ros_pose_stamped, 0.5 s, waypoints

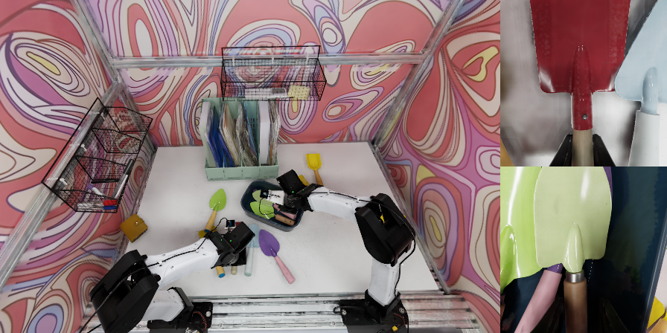R 391 -60 39, 48 16 -86, 87 -23 44, 33. L 175 136 19, 24 -9 -97, 1 -100 10, 17. Camera -102 69 872, 63 1 -78, -1 -100 -2
right_pose: {position: {x: 0.3913, y: -0.0603, z: 0.0386}, orientation: {x: 0.744, y: 0.616, z: 0.244, w: 0.092}}
right_gripper: {position: 0.0331}
left_pose: {position: {x: 0.1752, y: 0.1358, z: 0.0185}, orientation: {x: 0.991, y: 0.011, z: 0.121, w: 0.048}}
left_gripper: {position: 0.0170}

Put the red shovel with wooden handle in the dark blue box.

right_pose: {position: {x: 0.3758, y: -0.0640, z: 0.0743}, orientation: {x: 0.749, y: 0.611, z: 0.232, w: 0.104}}
right_gripper: {position: 0.0328}
left_pose: {position: {x: 0.1758, y: 0.1522, z: 0.0620}, orientation: {x: 0.992, y: 0.013, z: 0.117, w: 0.047}}
left_gripper: {position: 0.0030}
